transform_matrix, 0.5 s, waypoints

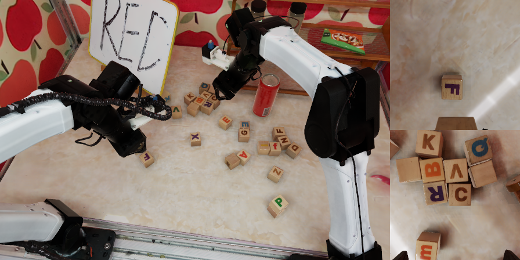R 440 -30 114, 20 27 -94, 85 -53 3, 76. L 220 179 124, 24 -21 -95, -71 -71 -2, 30. Camera -118 -8 695, 57 7 -82, 12 -99 0
right matrix: 0.487 0.849 0.205 0.440 0.804 -0.527 0.275 -0.030 0.341 0.031 -0.939 0.114; gripper: 0.076
left matrix: 0.666 -0.706 0.240 0.220 -0.675 -0.708 -0.209 0.179 0.317 -0.022 -0.948 0.124; gripper: 0.030

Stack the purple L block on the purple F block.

right matrix: 0.431 0.887 0.165 0.444 0.835 -0.462 0.299 -0.011 0.341 0.009 -0.940 0.088; gripper: 0.075
left matrix: 0.664 -0.702 0.258 0.223 -0.659 -0.712 -0.243 0.181 0.354 -0.009 -0.935 0.110; gripper: 0.018
